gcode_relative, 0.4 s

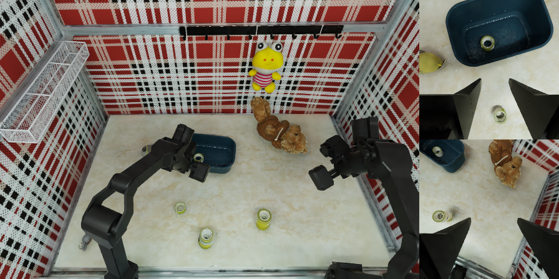R 295 -304 228, 43 12 -89, 45 -89 10, 86. L 384 140 100, 35 -16 -92, -43 -90 -1, 50. Camera -122 55 877, 64 0 -77, -1 -100 -1

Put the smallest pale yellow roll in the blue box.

T2 G91 G1 X-64.6 Y20.6 Z-31.7 A0.0 B0.0 C0.0 S51.0
